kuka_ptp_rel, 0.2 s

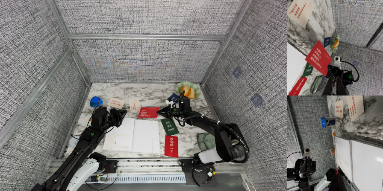R joints 17 84 42 7 -56 64, 298 -70 160, 21 92 -33, -13 -31 -94, 1. L joints -20 43 34 -11 18 -91, 258 151 234, 72 -61 -33, 33 -11 94, 6. Camera -141 52 868, 64 -2 -77, -2 -100 2

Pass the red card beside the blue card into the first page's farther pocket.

R: PTP_REL {A1 1.44, A2 0.23, A3 -0.06, A4 0.01, A5 0.50, A6 -0.40}
R: GRIP(0.0)
L: PTP_REL {A1 10.12, A2 0.70, A3 3.96, A4 -12.17, A5 9.29, A6 11.89}
L: GRIP(5.4)
